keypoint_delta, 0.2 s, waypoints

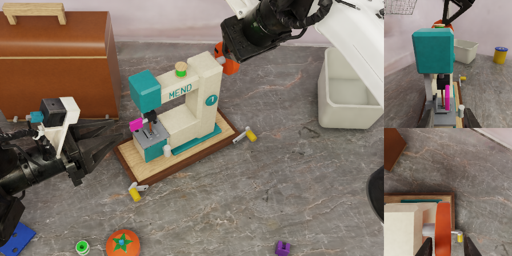R 93 439 497, -27 85 45, 85 0 53, 31. L -117 510 362, 85 0 53, 53 1 -85, 28. Camera 681, 3 81 59, 100 -4 0

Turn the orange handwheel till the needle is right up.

R495507501498503491505503497 L500500500502501496498501504
